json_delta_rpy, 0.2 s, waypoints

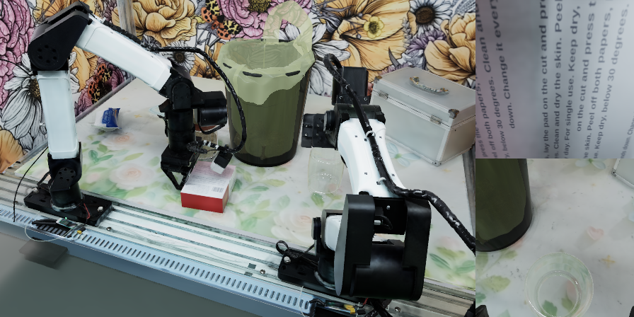R 228 -243 182, 77 21 -60, 26 -97 -1, 93. L 154 83 38, 0 3 -100, -99 -12 0, 63. Camera -580 -327 668, 77 29 -57, 35 -94 0

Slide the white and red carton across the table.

{"right": {"position": {"x": -0.1, "y": 0.0, "z": -0.2}, "grip": 1.00}, "left": {"position": {"x": 3.3, "y": -19.7, "z": -0.1}, "rotation": {"roll": -1.1, "pitch": 0.2, "yaw": 3.7}}}
